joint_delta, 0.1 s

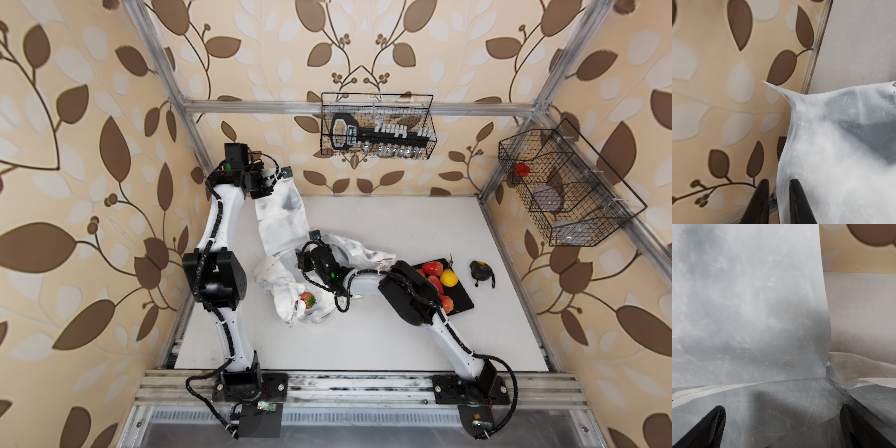R joints 53 144 94 28 20 19, 440 176 38, 81 48 -35, 44 -88 -18, 76. L joints 4 116 120 -46 20 78, 553 285 269, 71 -28 -64, -70 -24 -67, 12. Camera -122 69 890, 62 0 -78, 1 -100 0

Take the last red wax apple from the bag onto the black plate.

R501506497479484514501 L501519494491511528488
